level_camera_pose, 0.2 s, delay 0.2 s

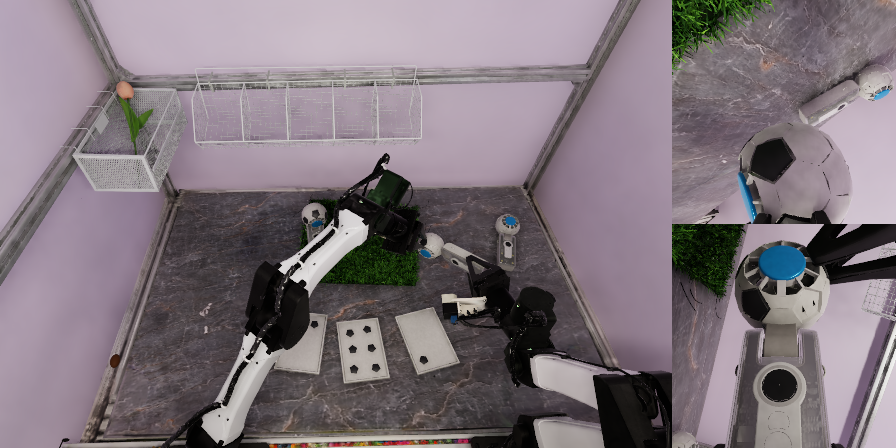R 305 728 478, -31 12 94, -26 -96 4, 47. L 197 724 548, 69 70 17, 34 -52 78, 18. Camera 878, -1 77 64, 100 1 0
R576682369469512594474404504047 L549681387569570517534448578018

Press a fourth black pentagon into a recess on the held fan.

R577682370469512594474404504001 L548681387569571516534449579044
